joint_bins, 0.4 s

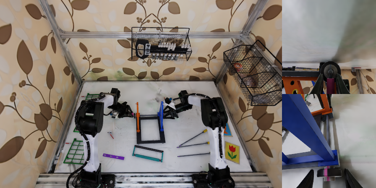R joints 9 137 94 -47 -61 -73, 403 -92 24, -13 87 -48, 97 0 -26, 50. L joints -10 123 83 -43 41 -102, 394 131 37, 0 -66 -75, 100 0 0, 20. Camera -130 63 898, 63 0 -77, 0 -100 0

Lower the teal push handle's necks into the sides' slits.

128 129 130 125 128 125 135 129 127 128 126 128 130 56
